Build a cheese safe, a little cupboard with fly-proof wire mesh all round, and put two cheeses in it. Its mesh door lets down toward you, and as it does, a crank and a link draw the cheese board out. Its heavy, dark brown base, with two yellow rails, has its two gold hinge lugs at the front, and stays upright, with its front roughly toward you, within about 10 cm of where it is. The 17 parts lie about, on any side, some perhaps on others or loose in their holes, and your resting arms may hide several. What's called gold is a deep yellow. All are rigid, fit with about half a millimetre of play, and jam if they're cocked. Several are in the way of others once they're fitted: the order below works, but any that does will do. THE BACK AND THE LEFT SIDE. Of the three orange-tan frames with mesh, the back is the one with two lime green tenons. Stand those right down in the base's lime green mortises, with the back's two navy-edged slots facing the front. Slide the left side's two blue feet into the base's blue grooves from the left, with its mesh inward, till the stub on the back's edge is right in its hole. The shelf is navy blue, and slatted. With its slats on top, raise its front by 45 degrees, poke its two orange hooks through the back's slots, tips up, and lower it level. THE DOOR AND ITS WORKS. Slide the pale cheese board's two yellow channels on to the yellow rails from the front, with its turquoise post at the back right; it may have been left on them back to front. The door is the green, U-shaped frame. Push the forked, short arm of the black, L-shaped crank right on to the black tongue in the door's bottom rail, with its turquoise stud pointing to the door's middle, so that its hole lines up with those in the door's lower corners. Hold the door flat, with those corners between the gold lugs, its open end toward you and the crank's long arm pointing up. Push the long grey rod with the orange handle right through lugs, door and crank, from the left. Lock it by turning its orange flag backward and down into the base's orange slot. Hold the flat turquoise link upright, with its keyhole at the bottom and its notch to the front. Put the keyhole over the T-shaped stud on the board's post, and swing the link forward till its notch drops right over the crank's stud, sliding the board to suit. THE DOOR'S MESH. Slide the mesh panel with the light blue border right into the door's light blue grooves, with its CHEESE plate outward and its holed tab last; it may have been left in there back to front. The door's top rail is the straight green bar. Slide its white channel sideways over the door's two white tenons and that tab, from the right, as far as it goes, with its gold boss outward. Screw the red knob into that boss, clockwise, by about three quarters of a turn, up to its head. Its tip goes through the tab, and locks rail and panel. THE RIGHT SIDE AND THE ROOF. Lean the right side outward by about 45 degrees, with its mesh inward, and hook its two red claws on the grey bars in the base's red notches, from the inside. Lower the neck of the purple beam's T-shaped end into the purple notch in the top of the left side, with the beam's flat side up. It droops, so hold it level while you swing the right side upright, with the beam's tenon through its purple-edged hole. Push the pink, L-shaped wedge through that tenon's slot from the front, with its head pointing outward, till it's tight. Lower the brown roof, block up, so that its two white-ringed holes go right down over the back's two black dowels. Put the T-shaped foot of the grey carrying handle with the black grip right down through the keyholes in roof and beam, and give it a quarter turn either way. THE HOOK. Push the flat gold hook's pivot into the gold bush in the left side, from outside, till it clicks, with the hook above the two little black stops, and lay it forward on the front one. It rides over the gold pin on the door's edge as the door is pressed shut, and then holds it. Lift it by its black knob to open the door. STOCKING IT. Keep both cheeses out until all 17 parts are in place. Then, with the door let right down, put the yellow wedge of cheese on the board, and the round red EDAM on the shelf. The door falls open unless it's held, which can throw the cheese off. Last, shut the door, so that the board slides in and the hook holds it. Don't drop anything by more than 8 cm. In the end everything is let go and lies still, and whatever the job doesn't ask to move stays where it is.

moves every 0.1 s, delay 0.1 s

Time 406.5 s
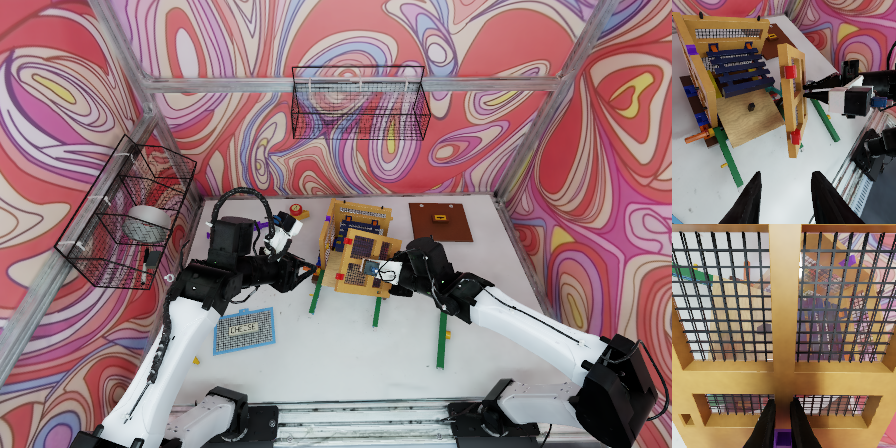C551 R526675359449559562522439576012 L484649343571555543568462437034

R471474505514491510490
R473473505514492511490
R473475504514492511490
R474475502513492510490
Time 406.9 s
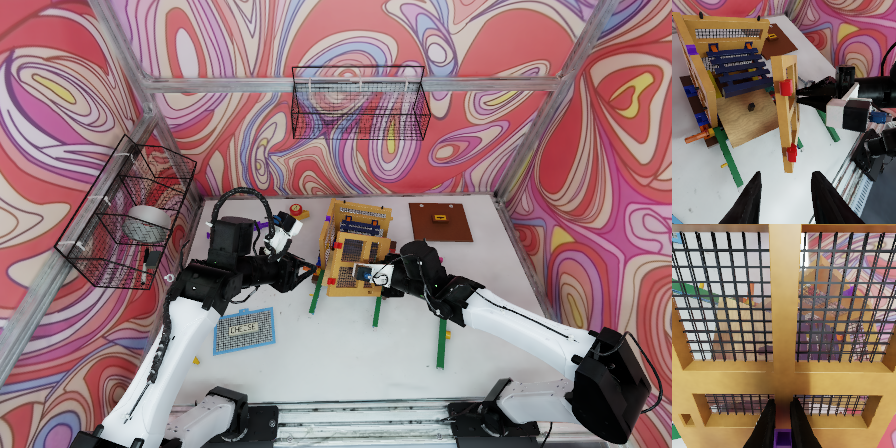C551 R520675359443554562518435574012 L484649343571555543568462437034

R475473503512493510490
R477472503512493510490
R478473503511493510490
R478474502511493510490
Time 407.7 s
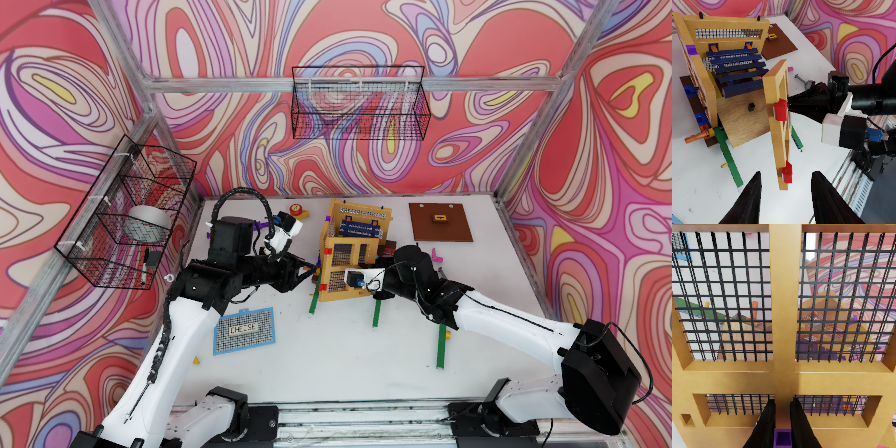C551 R514676358437549560515431571012 L484649343571555543568462437034

R488475502508497508490
R488475502507497508490
R490476503507498508490
R492479503506498507490
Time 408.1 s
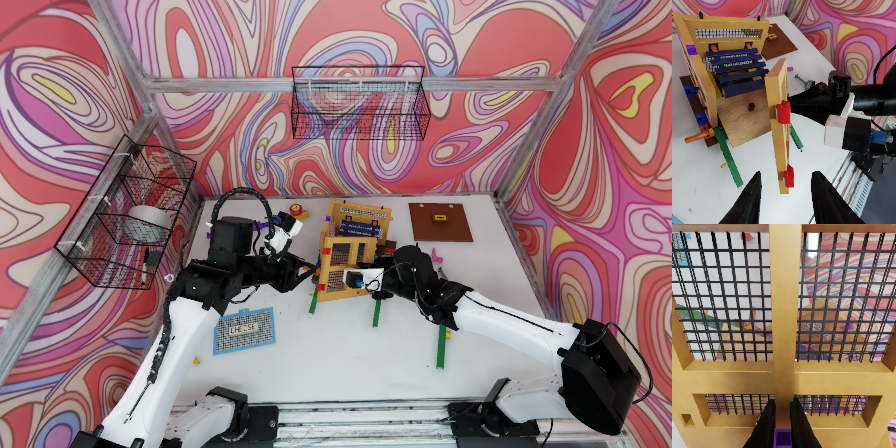C551 R513674358435546560515430570012 L484649343571555543568462437034

R495483503505499505490
R497488502503500503490
R499492502
R500495501
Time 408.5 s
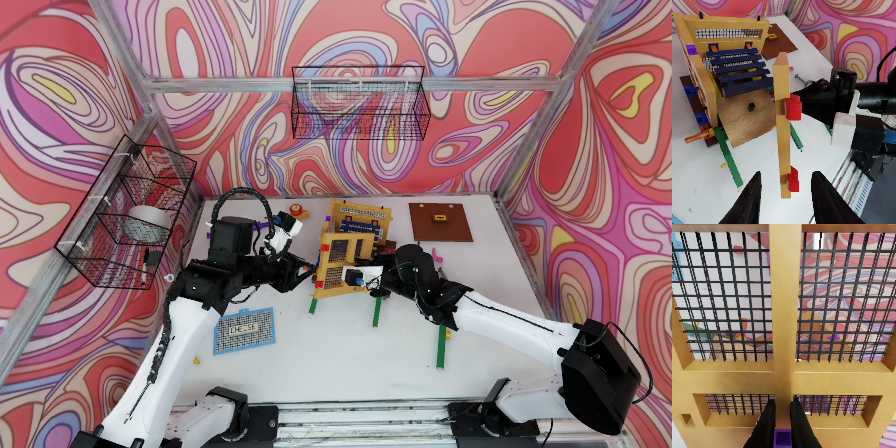C551 R511671358432541561517428567012 L484649343571555543568462437034

R500495501
R500496501
R500496501
R500496501
R501498501
hold
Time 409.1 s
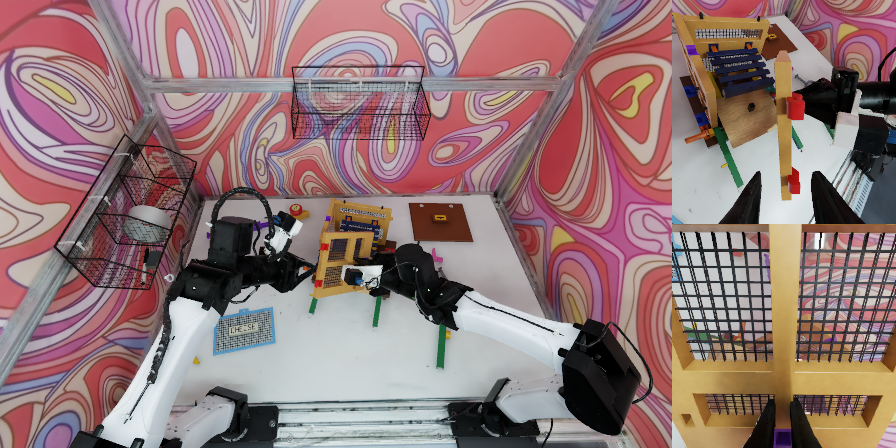C551 R510669359432540561518427567012 L484649343571555543568462437034

R502501500
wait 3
L508506504
L514510507
L514512508
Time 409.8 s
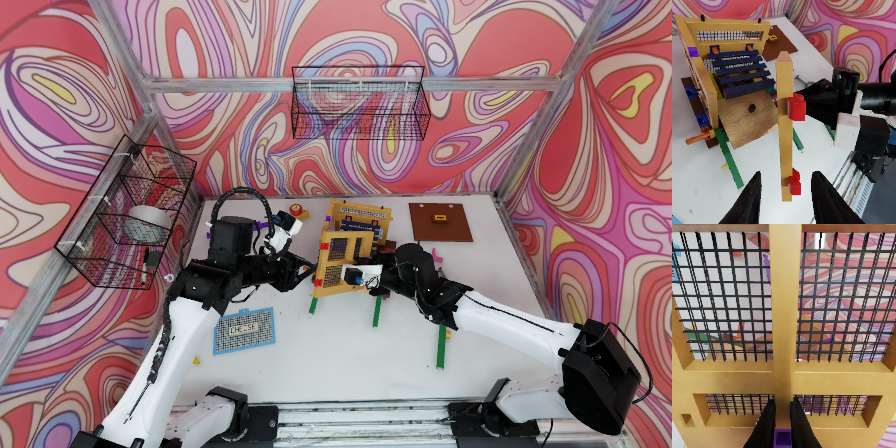C551 R511669359432540562518427566012 L485648343571554544568463437034

L514518508
L511520509497499501500
L511520509497499501500
R500502500 L510518508
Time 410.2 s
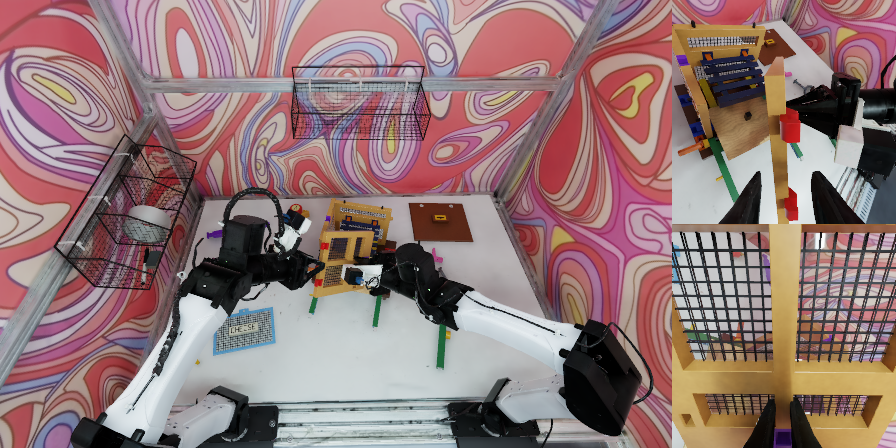C551 R511669359432539562518427566012 L489650345572554544567463436034

R500502500 L509517506
L506515504
L505516504
L506517504497499501500
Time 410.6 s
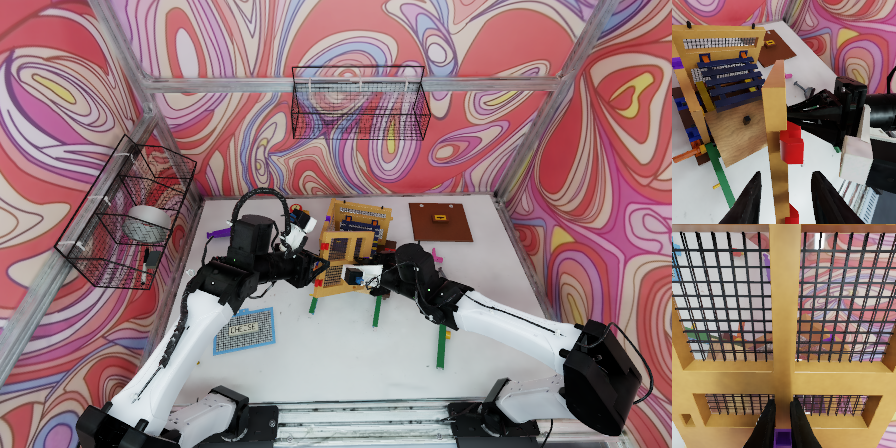C551 R511669358432540562518427567012 L491651347572553545568463436034

L508518504497500501500
L507518503497500501500
L504515502497500501500
L502514500497500502500
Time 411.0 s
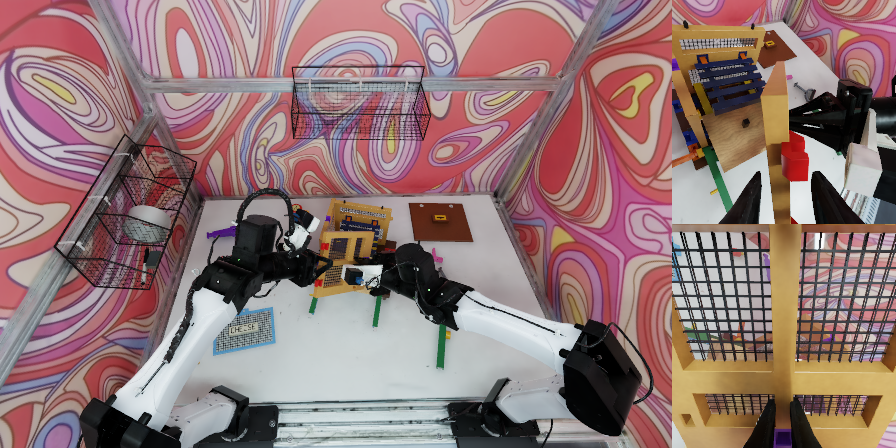C551 R511669358432540562518427567012 L493653348572553545567462437034

L502513500497500502500
L501513499497500502500
L501513499497500502500
L501512499497500501500
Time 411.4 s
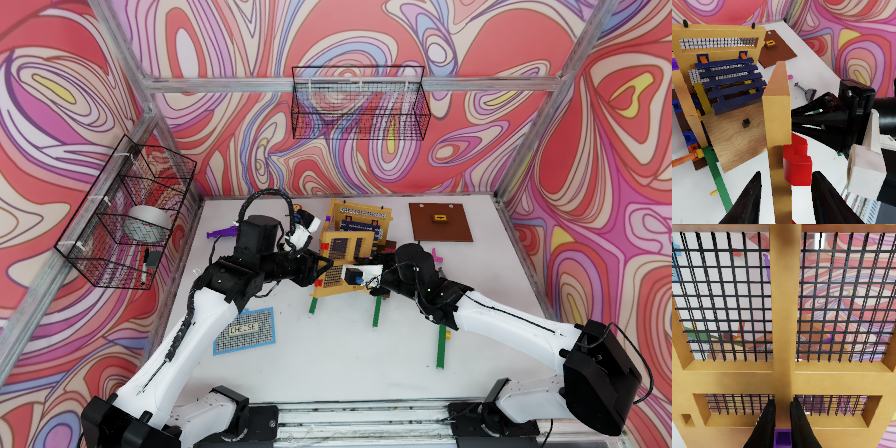C551 R511669358432540562518427567012 L493653348572554545568462437034

L501508499
L500504500
hold
hold
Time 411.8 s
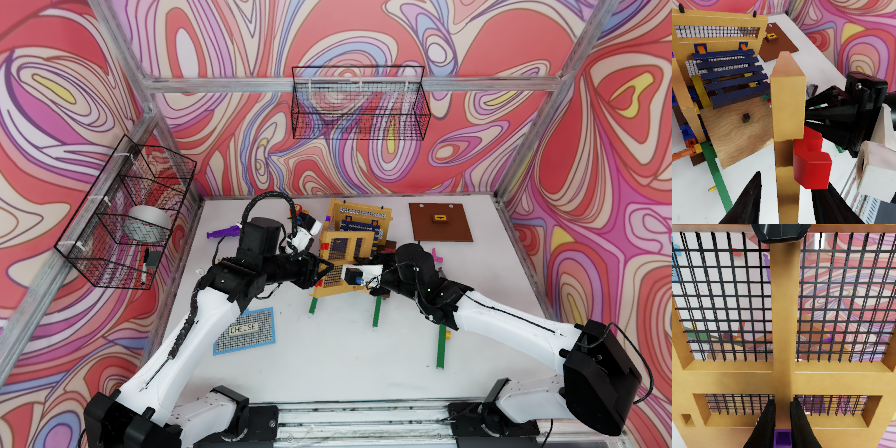C551 R511669358432540562518428567012 L493656348571555543568461438034

hold
L500500500500500500466
L500500500500500500466
L500500500500500500487
L500500500500500500489
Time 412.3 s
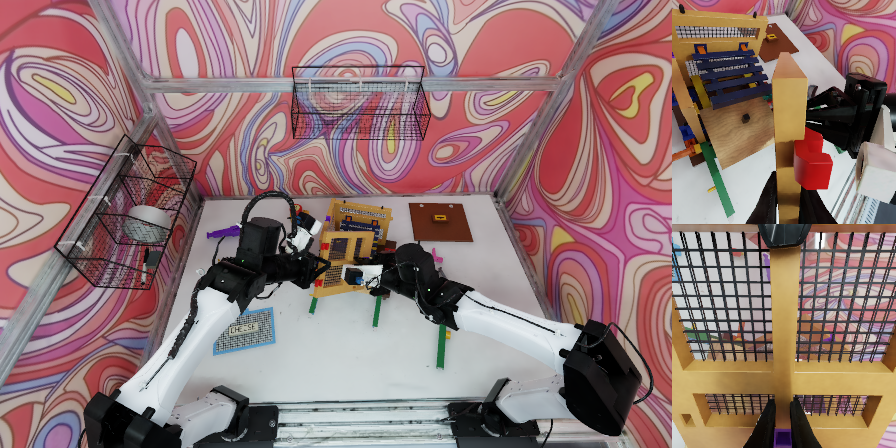C551 R511669359432540562518428567012 L493656348571555544568461438012

L500500500500500500489
L500500500500500500489
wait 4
R500501500500500500527
R500501500500500500527
R500501500500500500521
R501503499 L501495500
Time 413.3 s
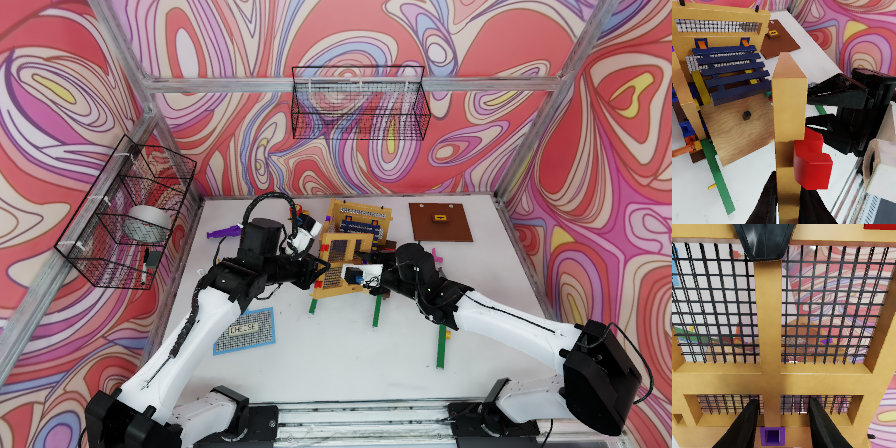C551 R510668359432538562519427566038 L493658348570557543569461439012

R501504499 L501492500503501499490
R501504499 L501492501503501499490
R501504499 L501492501503501499490
R501504499 L501493500503501499490
R501504499 L501493500503501499490
R501504499 L501493501
R501504499 L501493501
R501504499 L501493500
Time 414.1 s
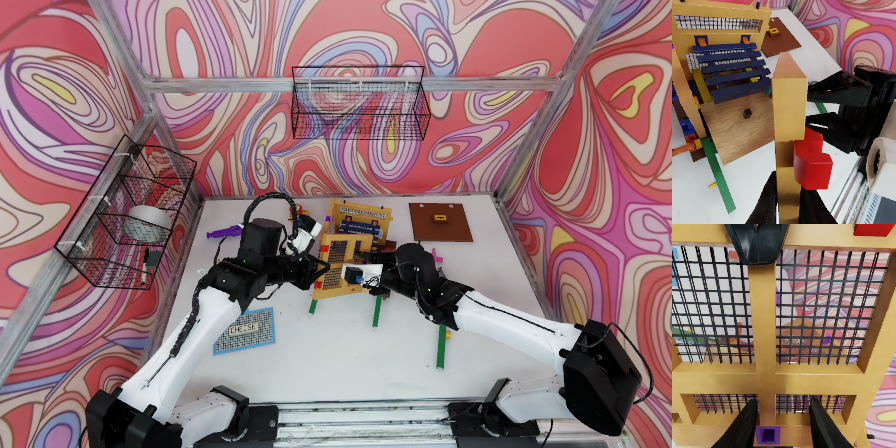C551 R510668359432539562519427566038 L493658348570557543569461439012

R501503499 L501493500
R501502500 L501494500
R500502500 L501496500
L501498500
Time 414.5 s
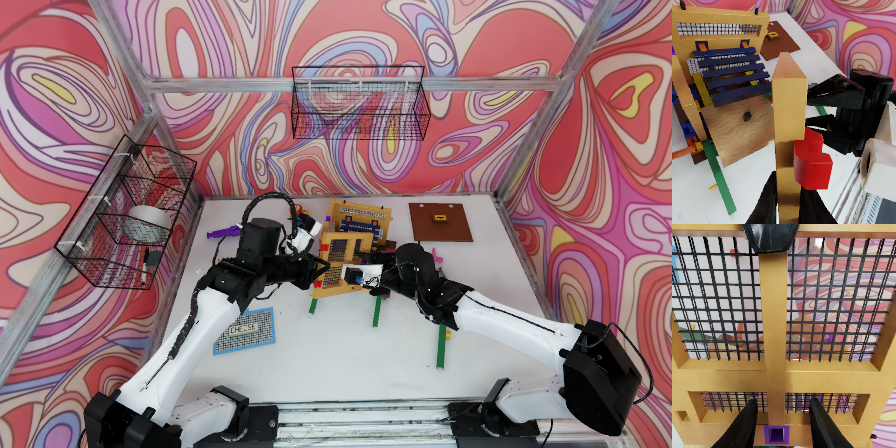C551 R511669359432539562518428566038 L493656348571556544568462438012

hold
hold
R511496491499500501500 L493489506503502500490
R522490483498501501500 L485478513506503501490
R531485475498502502500 L479470518509504502490
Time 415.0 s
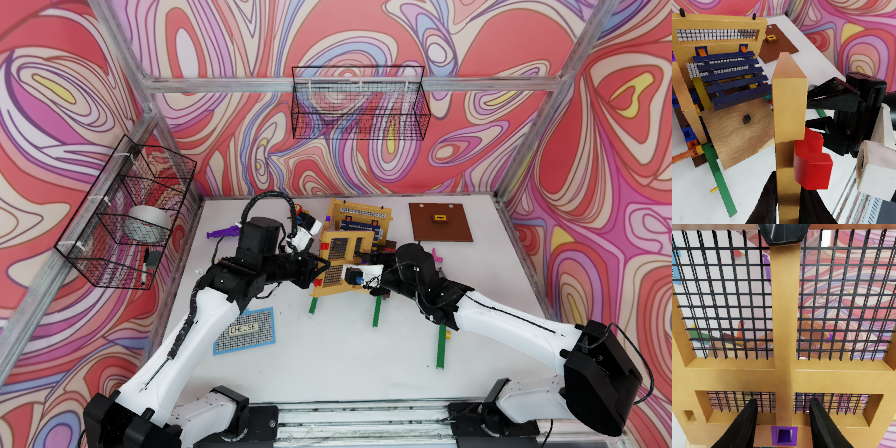C551 R512669357432540561518428567038 L492652350572553545567464435012

R525486480498501502500 L484483513505504503490
R518493487493503506500 L486491510505507505490
R513503492487505508500 L485494510506509507490
R510506493486505509500 L486493510506509506490
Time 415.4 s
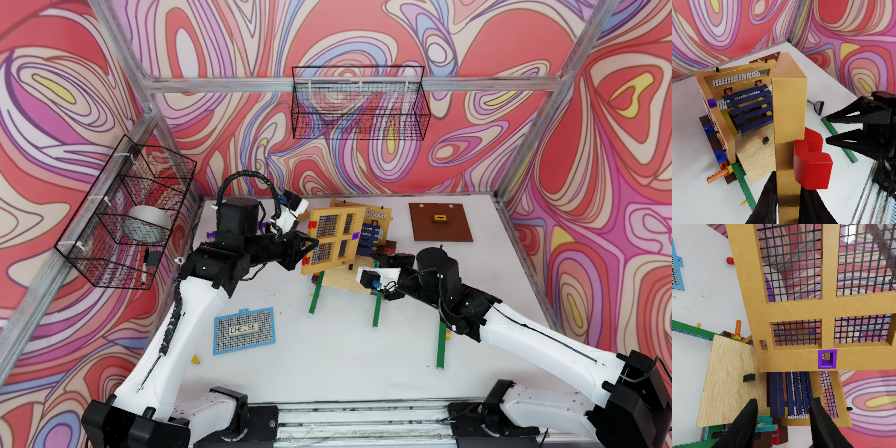C551 R518662353432537563523429566038 L487642355572548550566473430012

R508501495485506512500 L483488513511509507490
R506497497484507516500 L485487511513511507490
R504497499482508518500 L485487513515512508490
R503495500481508520500 L486488514517512508490
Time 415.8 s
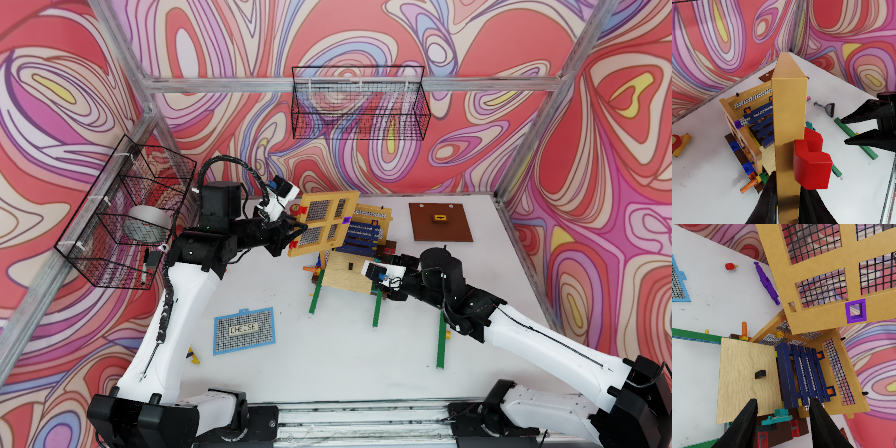C551 R520662352432538563535441573038 L480634361572544553563490423012

R503492500481508521500 L488492512517512509490
R503490501481509521500 L490494510517511509490
R502488501481508522500 L492496510518511509490
R502485501482508522500 L493497510518511509490
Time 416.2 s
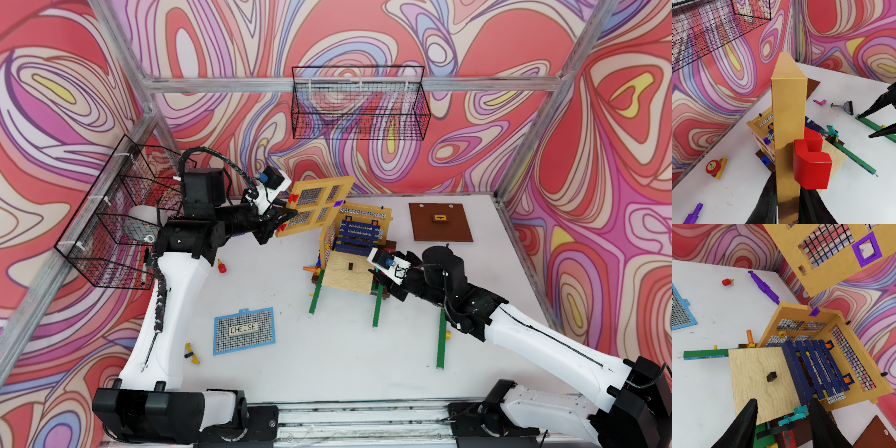C551 R521662353432538562550462578038 L476627365573539556556513418012

R502483502482508523500 L494499511520510509490
R501481502482508523500 L495499511521510509490
R501480502482508523500 L497501509521509509490
R500480502483508523500 L498505508520508509490
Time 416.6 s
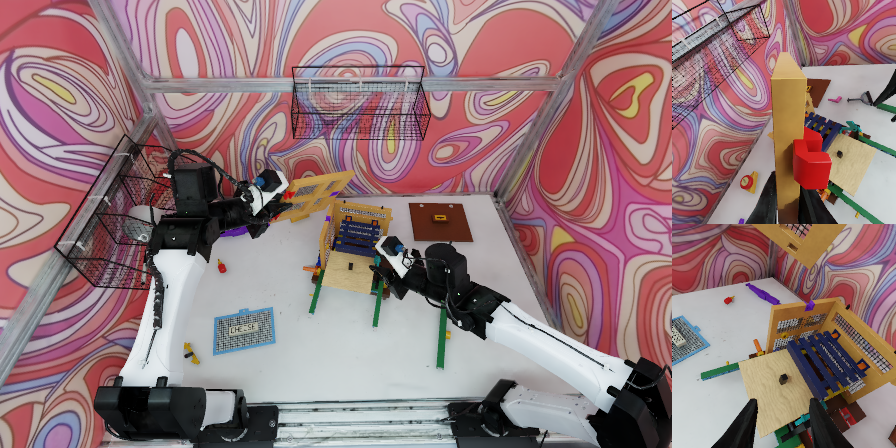C551 R522660354431537562564490577038 L473623368575532558545541420012

R501481502483508523500 L500511506520508510490
R501482502482508523500 L501513504520507510490
R502480503483508523500 L503512501522507510490
R501479503483508523500 L503511500523506510490
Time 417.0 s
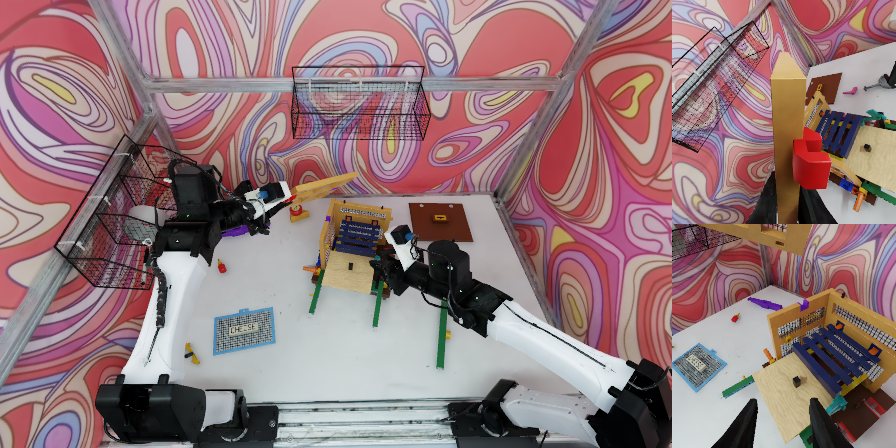C551 R522658355430535562570516570038 L473625370576527559534561429012

R501480503483507523500 L505514498523506510490
R501480503483507523500 L506516498523505510490
R501481503483507523500 L510520497523505511490
R501480503483507523500 L512522496523504511490
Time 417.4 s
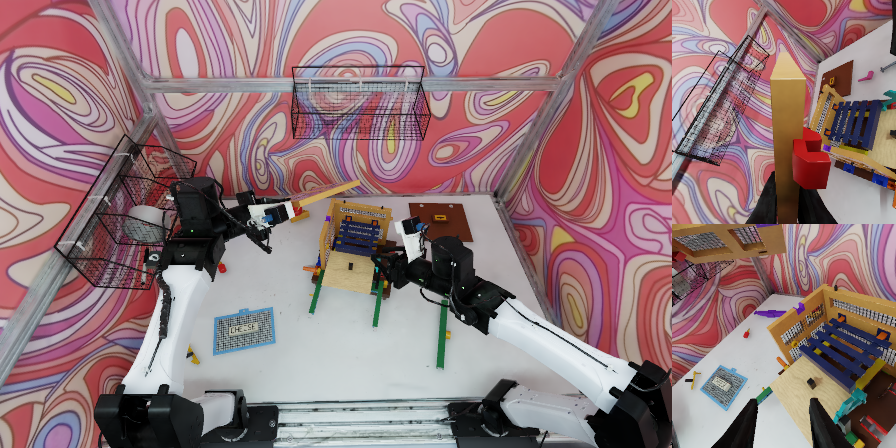C551 R523655356429533562570541558038 L475628368577521561523580444012

R501480503483507523500 L514526494523503511490
R501480504483507523500 L514530494523501511490
R501481503485506521500 L515533494521499510490
R500482503487505519500 L514532495518497509490
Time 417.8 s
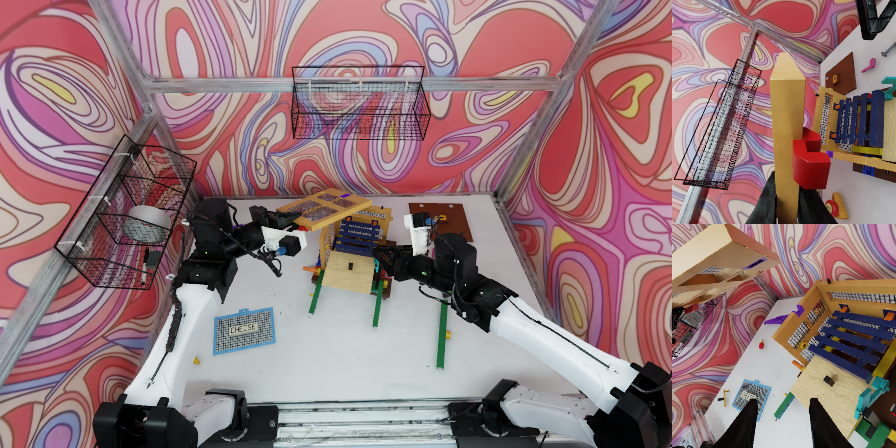C551 R523653357428531562565563543038 L481636364579515559510592462012

R500483502490504516500 L511529497515496507490
R500484502493503513500 L507523500512495506490
R501483503491504515500 L501515504508494504490
R501481504489505518500 L497509506504494502490
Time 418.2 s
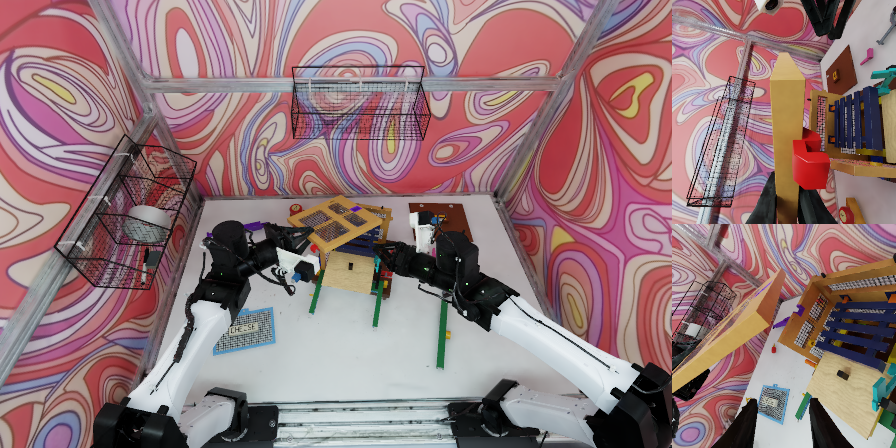C551 R524652357428530562559574532038 L486642361580512559504596474012

R501479505486506520500 L495507507501495501490
R501479505485506522500 L495510505499495500490
R501479505484506522500 L496512505497496500490
R501482505484506522500 L496513505497496501490
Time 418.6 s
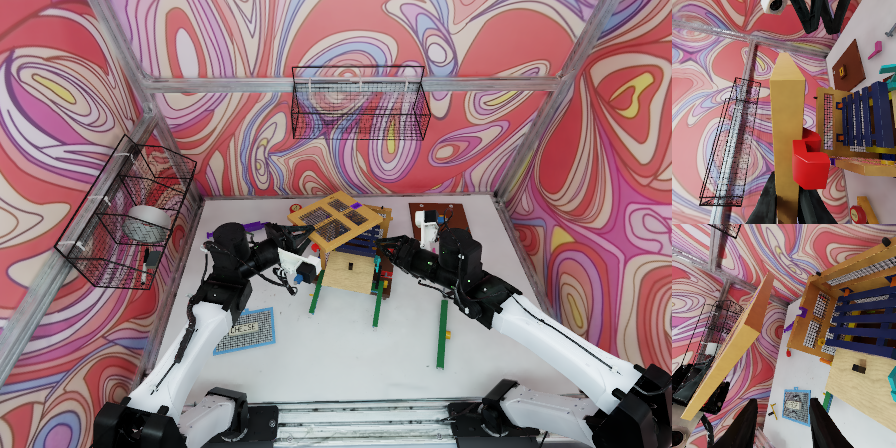C551 R524649358427528563548586516038 L486641362579510561504598479012

R500482505484505522500 L496512504496496501490
R500483505483505522500 L497509503497497500490
R500482506483505523500 L498507502
R500481506484505523500 L500504500
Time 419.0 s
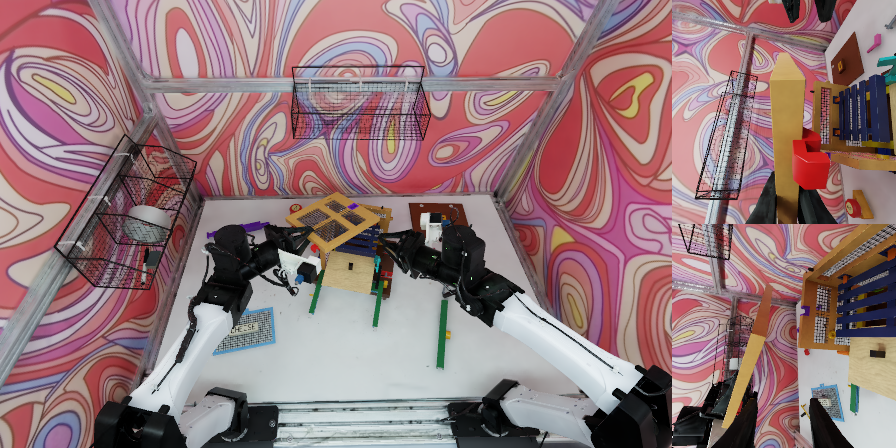C551 R525647359427526563531595497038 L485644362577511563504597478012

R500482505484505522500
R500481505484505522500
R500482505489503517500
R500485504494502512500
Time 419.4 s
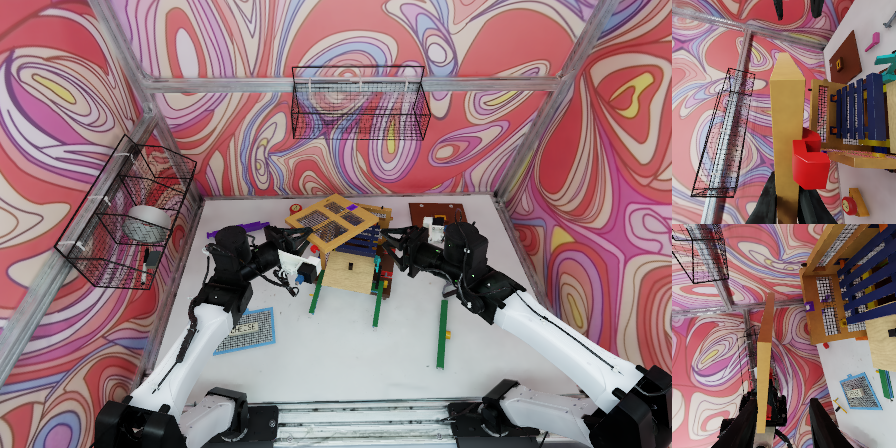C551 R525645360426524563512597477038 L484645363576512564504597477012

R499488503499501507500
R498489502501500504500
R499489502502500503500
R499490502503499503500
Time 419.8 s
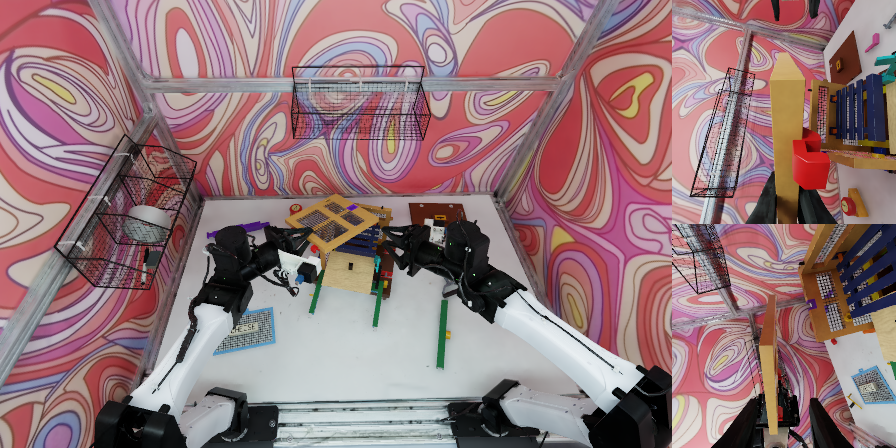C551 R526644361426523563506596472038 L485645363576512564505597476012

R499491502503499502500
R499493502
R500496501
R500498501
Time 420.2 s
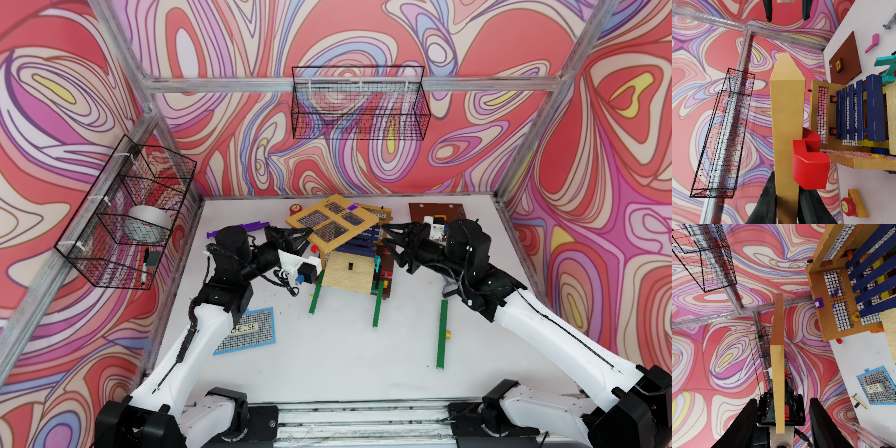C551 R525642361425521563504596474038 L485645363576512564505597476012

hold
hold
hold
R491502506
R484503512501499500500
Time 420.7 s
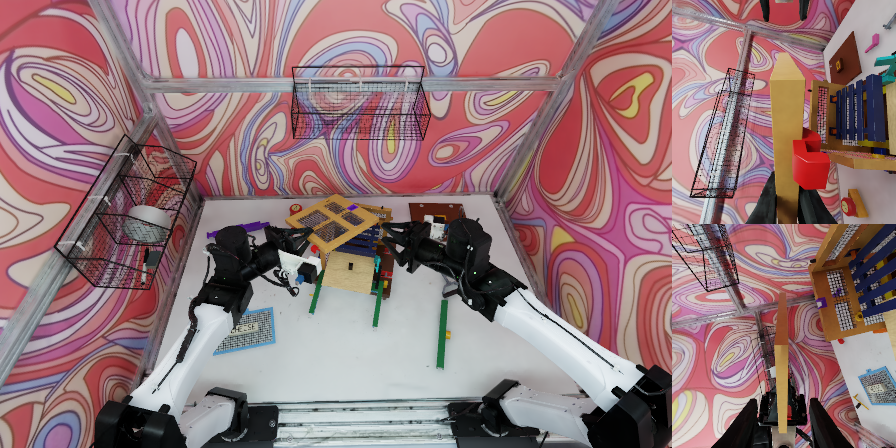C551 R525642362425520563504597474038 L485645363576512564505597476012

R483503513
R484502511
R485498508
R486496508
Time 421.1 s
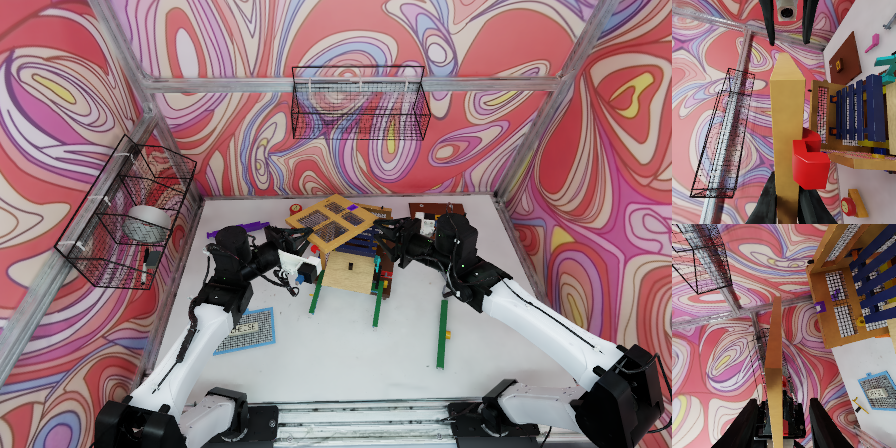C551 R521644366424521562505596473038 L485645363576512564505597476012

R488498507
R491500506
R494499504
R494499504
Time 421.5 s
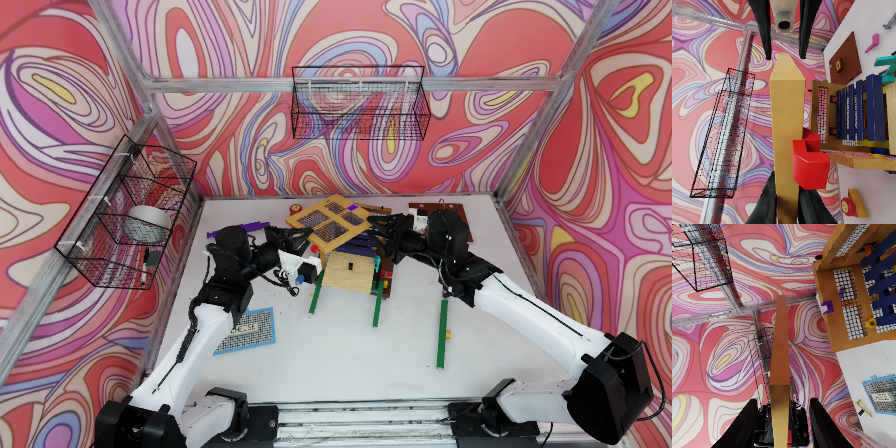C551 R517644368424520561505597475038 L485645363576512564505597476012

R494499504
R492501505
R493502505
R495501503
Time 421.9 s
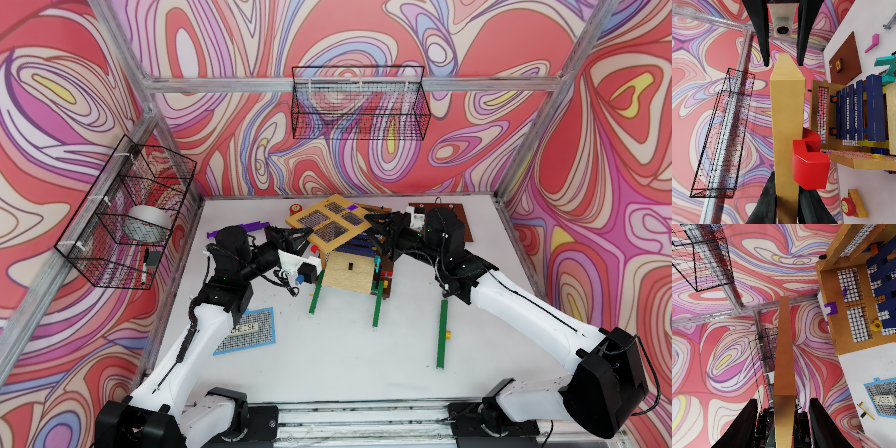C551 R516644370424519562505597475038 L485645363576512564505597476012

R497500501
R498499500
R498499500
R498499500
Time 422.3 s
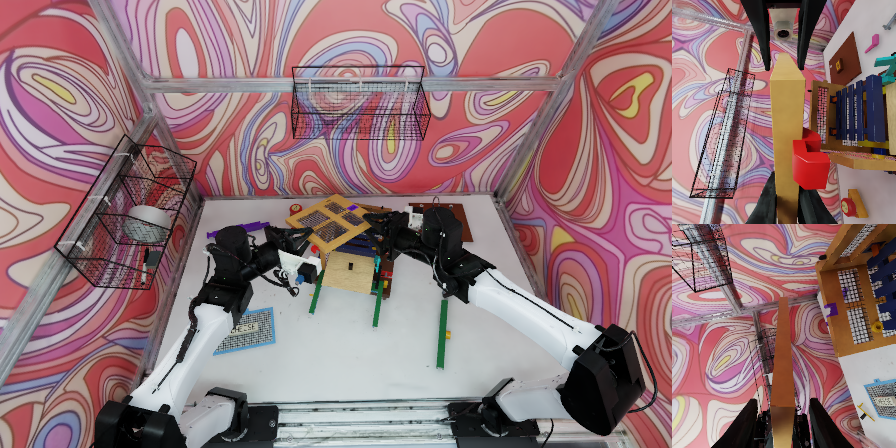C551 R515644370424520562505597475038 L485645362576512564505597476012

hold
hold
hold
hold
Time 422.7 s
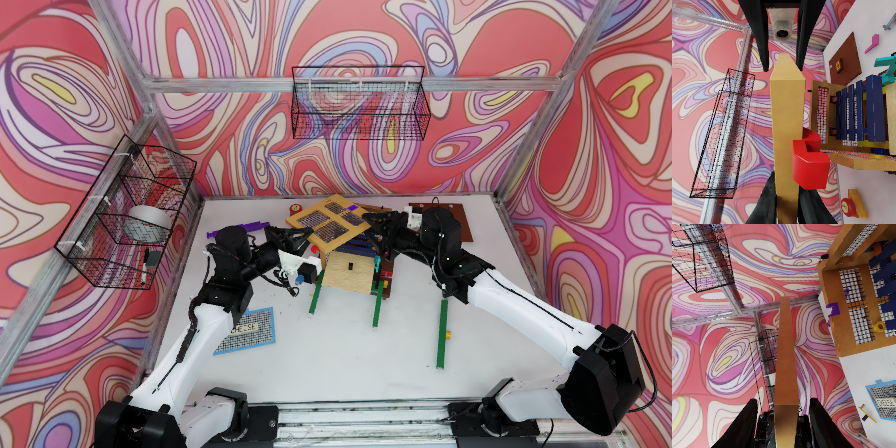C551 R515644370424519563504597475038 L485645362576512564505597476012

hold
hold
R500501500500500500463
R500501499500500500463
